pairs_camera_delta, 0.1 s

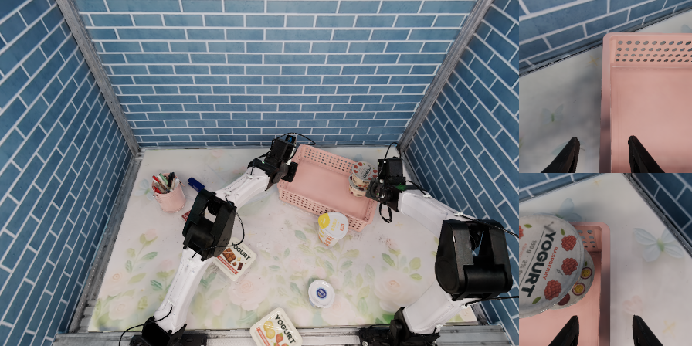R 414 62 946, 29 2 96, 90 34 -28, 47. L 99 -23 1020, 32 -10 94, 90 34 -27, 47. Camera 874, 1 -64 -77

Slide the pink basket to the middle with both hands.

R: position x=+0 y=+13 z=+17 rotation rx=+0.2 ry=+0.3 rz=+0.4 grip=-1 | L: position x=+1 y=+11 z=+13 rotation rx=+0.1 ry=+0.3 rz=+0.4 grip=-1
